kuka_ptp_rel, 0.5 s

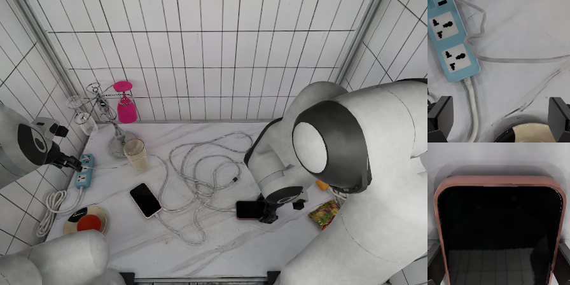R joints 22 6 -3 -166 87 163 -21, 271 -225 14, 1 30 -95, -100 2 -1, 72. L joints 21 -27 4 -164 -10 147 1, 351 448 203, 21 -5 -98, -23 -97 0, 65. Camera -111 -49 892, 63 0 -78, -1 -100 -1

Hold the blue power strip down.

R: GRIP(31.9)
L: PTP_REL {A1 0.46, A2 7.02, A3 0.10, A4 1.38, A5 -2.59, A6 7.65, A7 -5.77}
L: GRIP(65.0)
